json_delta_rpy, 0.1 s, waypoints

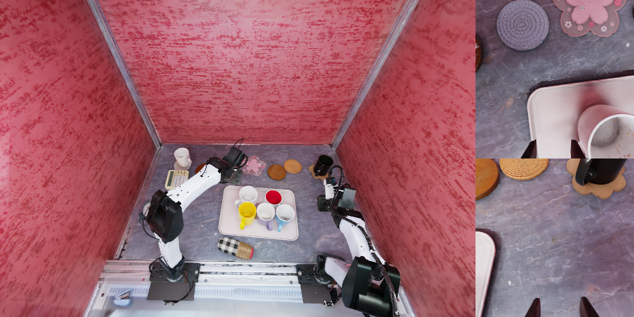R 294 -356 111, 70 0 -72, 0 -100 0, 32. L 370 73 168, 45 -10 -89, -21 -98 0, 29. Camera -149 37 928, 64 1 -76, 1 -100 0

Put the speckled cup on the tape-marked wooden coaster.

{"right": {"position": {"x": 0.3, "y": -0.6, "z": -0.3}, "rotation": {"roll": 0.0, "pitch": -0.1, "yaw": -0.1}, "grip": 0.33}, "left": {"position": {"x": -29.3, "y": -27.5, "z": -3.8}, "rotation": {"roll": 0.7, "pitch": 0.5, "yaw": 2.5}}}
